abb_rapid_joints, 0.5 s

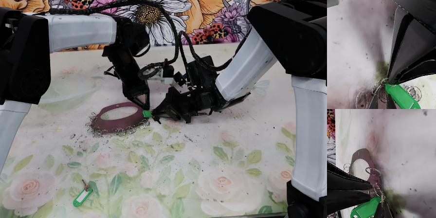R joints 23 115 47 24 -40 44, 348 -38 16, 26 81 -53, 9 -57 -82, 2. L joints -33 139 117 -66 22 48, 367 -5 31, -17 -31 -94, -97 -11 21, 11. Camera -137 -39 512, 71 -3 -71, -6 -100 -2
T_ROB_R: MoveAbsJ [22.8,115.1,47.0,23.9,-40.0,44.2], vmax, fine, tool0;
T_ROB_R: g_MoveTo 1.6;
T_ROB_L: MoveAbsJ [-33.1,138.9,117.4,-66.5,21.7,48.1], vmax, fine, tool0;
T_ROB_L: g_MoveTo 10.8;

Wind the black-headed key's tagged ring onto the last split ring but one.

T_ROB_R: MoveAbsJ [22.9,114.6,47.0,23.5,-39.6,43.9], vmax, fine, tool0;
T_ROB_R: g_MoveTo 0.0;
T_ROB_L: MoveAbsJ [-33.1,138.9,117.7,-66.5,22.0,48.3], vmax, fine, tool0;
T_ROB_L: g_MoveTo 10.1;
